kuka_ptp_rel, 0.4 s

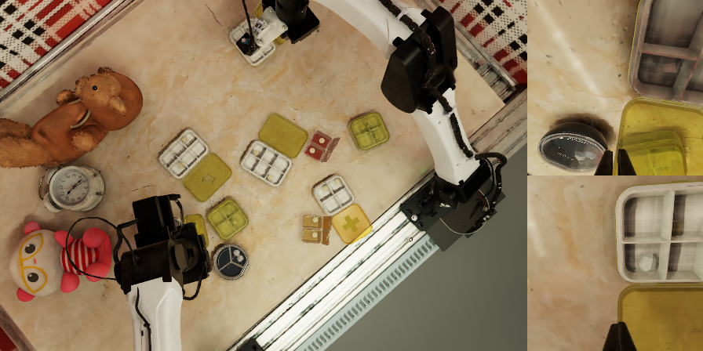R joints 5 139 129 -81 -1 -81, 464 -257 56, -4 2 -100, 100 -8 -4, 2. L joints -25 96 64 -60 8 -90, 243 165 56, -10 -12 -99, 91 -41 -4, 3. Camera 218 17 862, 7 -5 -100, -65 -76 0

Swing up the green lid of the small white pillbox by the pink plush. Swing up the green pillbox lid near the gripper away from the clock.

R: PTP_REL {A1 4.78, A2 -0.86, A3 -1.20, A4 0.41, A5 12.76, A6 -1.47}
R: GRIP(0.0)
L: PTP_REL {A1 6.50, A2 -1.11, A3 -2.19, A4 4.31, A5 10.82, A6 -4.80}
L: GRIP(0.0)
